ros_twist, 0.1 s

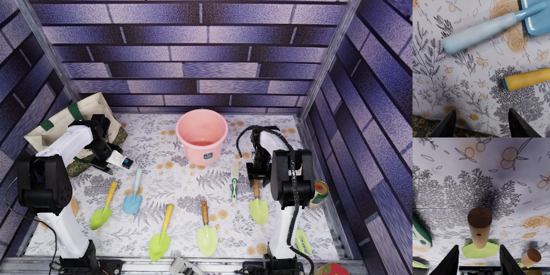R 303 -285 47, -28 0 -96, -1 -100 0, 46. L 360 297 85, 4 -9 -100, -93 37 -7, 60. Camera -142 -85 881, 64 1 -77, 1 -100 0

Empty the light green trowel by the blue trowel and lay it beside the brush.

right_twist: {linear: {x: 0.032, y: 0.003, z: 0.120}, angular: {x: 0.01, y: -0.10, z: 0.00}}
right_gripper: {position: 0.046}
left_twist: {linear: {x: 0.000, y: 0.000, z: 0.000}, angular: {x: 0.00, y: 0.00, z: 0.00}}
left_gripper: {position: 0.060}
